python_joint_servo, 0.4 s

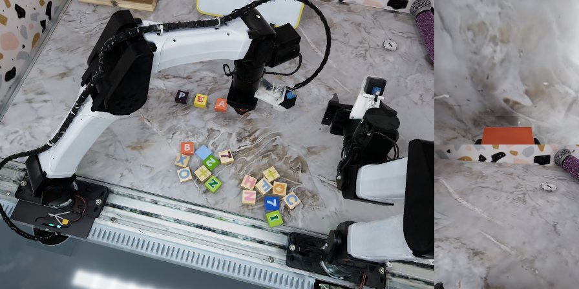R joints 3 86 9 58 5 -3, 346 -300 82, 95 -3 -32, -1 -100 8, 94. L joints -50 137 119 -71 -1 42, 307 -44 32, 1 2 -100, -100 3 -1, 29. Camera -103 -76 697, 40 9 -91, 23 -97 0
right.servo_j([0.053, 1.505, 0.165, 1.017, 0.080, -0.051])
right.gripper.move(0.094)
left.servo_j([-0.868, 2.399, 2.073, -1.246, -0.022, 0.734])
left.gripper.move(0.029)

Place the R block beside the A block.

left.servo_j([-0.858, 2.435, 2.067, -1.228, -0.006, 0.738])
left.gripper.move(0.018)
